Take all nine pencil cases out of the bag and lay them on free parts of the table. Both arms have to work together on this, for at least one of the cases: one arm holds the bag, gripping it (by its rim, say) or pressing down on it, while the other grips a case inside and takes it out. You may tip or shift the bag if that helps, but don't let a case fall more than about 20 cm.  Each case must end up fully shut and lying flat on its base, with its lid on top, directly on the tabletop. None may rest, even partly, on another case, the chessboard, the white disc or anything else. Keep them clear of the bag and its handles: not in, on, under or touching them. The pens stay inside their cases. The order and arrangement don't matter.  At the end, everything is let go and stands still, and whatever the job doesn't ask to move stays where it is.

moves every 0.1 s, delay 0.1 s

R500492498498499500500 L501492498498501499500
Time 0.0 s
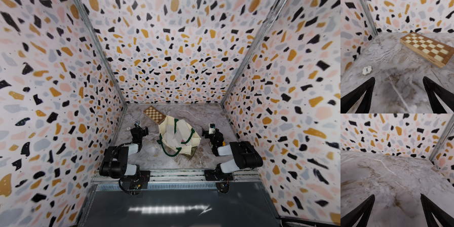C550 R584698374497527596599491505094 L432698375484541590599503516094

R499484497496498499500 L502483495496502497500
R498476496495497499500 L503472494494502496500
R498475496493497498500 L503464496494502495500
R499485493488497498500 L502469493491502494500
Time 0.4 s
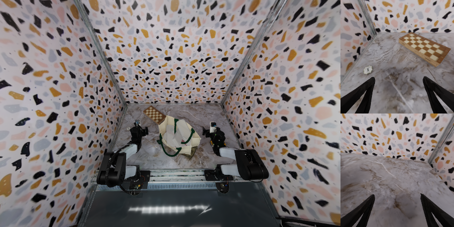C550 R584690373496526596599491506094 L433692374487543589599502514094

R499491490485497497500 L502477488487502493500
R499490489484496497500 L502478485485503492500
R498486488484496497500 L503473484485503492500
R498482488484495498500 L504469483485504491500
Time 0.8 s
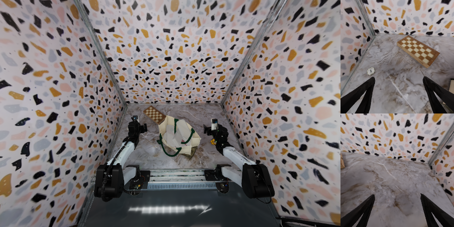C550 R583681372494533594599490510094 L434681373491550586599498511094

R498480486484495498500 L506467481484504491500
R498477484483495497500 L507467479483504491500
R497475482483494497500 L509466476483505490500
R495473480482494497500 L514468474481505489500
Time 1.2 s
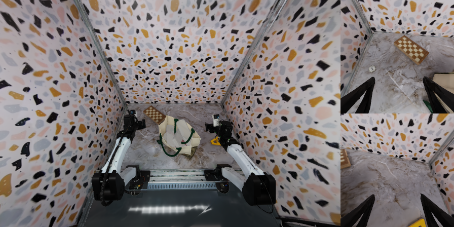C550 R583671371491543590598489515094 L435667370499560580599492507094

R494473478482493497500 L517471472479505489500
R491475476480493496500 L526476469477506488500
R488478475478492496500 L533478465476506487500
R484483471476492496500 L549481458473507485486
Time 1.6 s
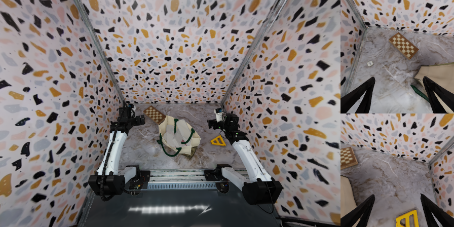C550 R582656368489553584597488521094 L440653365509570571599484504094

R480486467475491496500 L560484454471507484486
R474490462474490495482 L571494450470507484481
R471493459472491494482 L574502447470505485488
R460502451469490493471 L575509448470503486483
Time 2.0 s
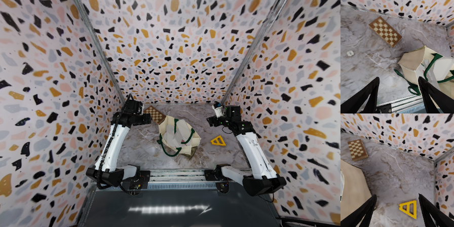C550 R574646363482568571594490533082 L461646355528581551595470496073

R453510444466491492480 L574508452472501487489
R447517437463491490468 L573506457473500487483
R446519435461492489478 L574504460475499487489
R471516451471498490489 L548501473482497491494
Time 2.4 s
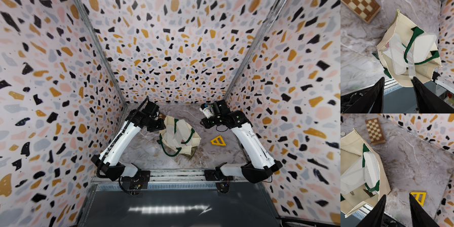C550 R553645350476586545585496552042 L487649340542587525591458496051

R496513467481503492500 L524498485489495494500
R514507479490506494500 L504495497495494496500
R513501487495505496500 L500494500498496498500
R510499491498504497500 L500494500499497498500
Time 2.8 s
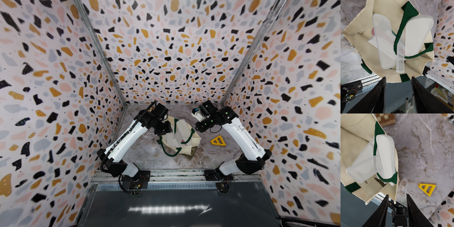C550 R546648342481594528584501555036 L497651335546588515588453502048

R508498493499503498500 L499494501
R507498495 L499496500
R505497496 L498498500
R503497497
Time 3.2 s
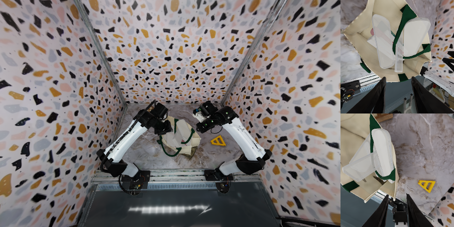C550 R548649340484595526585500552036 L497649335547587516587452504048

R501497499
hold
hold
R498501501
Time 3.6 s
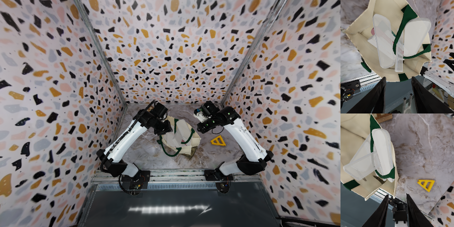C550 R549648339484595527586500552036 L497649335547587515587452505048

R499501501
R499501501
hold
R499501501
R499501501
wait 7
R497515500495501497500 L508512502
R496528499491502495500 L516525505
R495538499488502492500 L522535507500501500500
R496537499490502493500 L526538508
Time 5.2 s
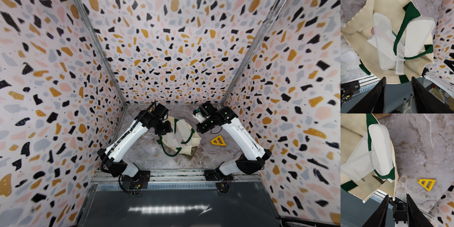C550 R549652340487596523586500551036 L498653335546587514588453506048

R496531500493502495500 L529537511502501498500
R497521499496502498500 L525531512503501499500
R497520500497501498500 L523530512
R496524501497501498500 L521527511503499499500
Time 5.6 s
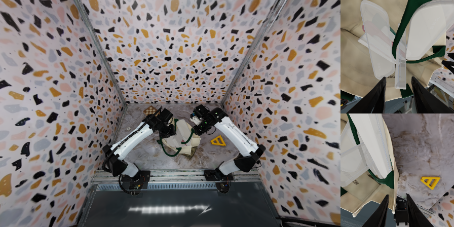C550 R548661340492598515587499550036 L504663336547587512588452504048

R497520500 L520530509
R498513500 L520532509
R498505500 L516524508
R499503498 L511516506
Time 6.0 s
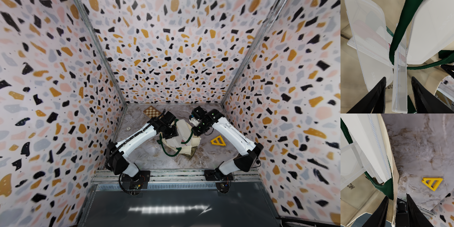C550 R547666341493599514587499550036 L509671338548587513587452504048

R500503496499501499491 L507508505502499500491
R500503496499501499491 L504508502501500501491
R501503496499500499482 L503509501501500501482
R501502497499500499482 L502509500500500502482
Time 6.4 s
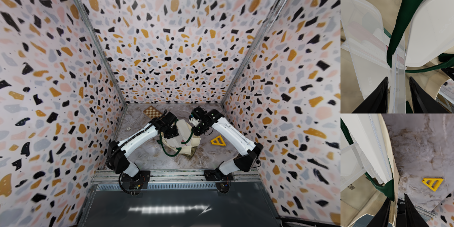C550 R547666341493599514587499550025 L510672339549586514587450503037

R501501499500500500485 L502508500500500502482
R501500499500500500490 L502507500500500501483
R501500499500500500493 L501507500500500502491
L500507500499500502491
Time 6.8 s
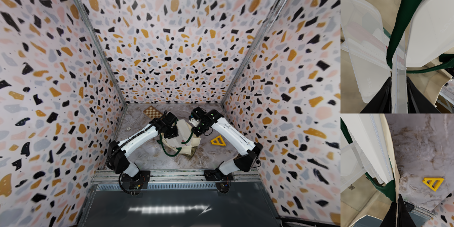C550 R547667340494599513587499550004 L511672340549586515587450503027

L500507500499500502491
L500507500
R501501499 L496499503500495504490
R501503499 L491491506501490507490
R501503499 L486482506502486507490
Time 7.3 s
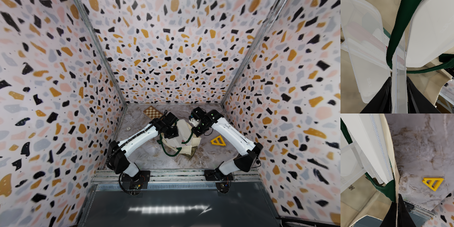C550 R547667341494599514587498550004 L511672340548586516587451504027

R500503499 L480474506504482506490
R499503500 L478467498507481498490
R500503499 L474463492510480493490
R500503499 L469458488512478488490
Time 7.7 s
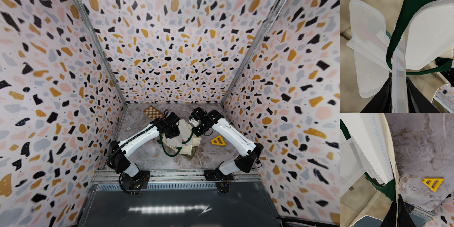C550 R547667341493599515587498550004 L511669339544587522587452512027

R500503499 L467456489514477486490
R500503499 L467458493514475486490
R500503499 L468461496514474487490
R501503500 L467463498513473487490
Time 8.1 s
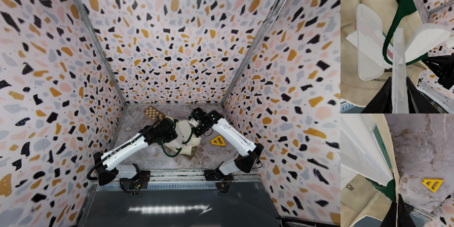C550 R546667340493599515585498552004 L508659332554576536577438515026

R502503500498503500497 L467458500514471484490
R503503500498505500497 L465452502516469481490
R503503500498505500497 L468453501516471480490
R503503500498504500497 L477455496515476479490
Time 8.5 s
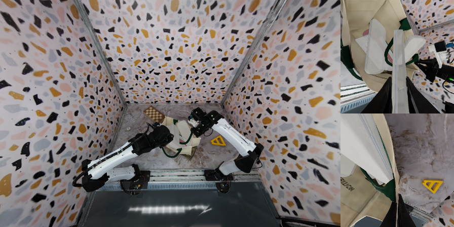C550 R546667340493598516585498552004 L500651328552565555566428523026

R502503500 L480455496515478478490
R502503500 L479453496515478478490
R502503499 L477453496515478477490
R502503499 L479462501511481482490
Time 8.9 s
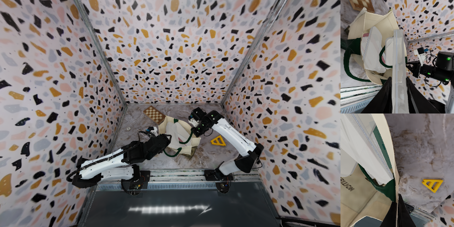C550 R546667341493598516586498551004 L497643323552549570550416521026

R501502499 L478466502510482483490
R501503498 L478468502510483484490
R501503498 L479467498510485484490
R501503499 L480472501508487487490
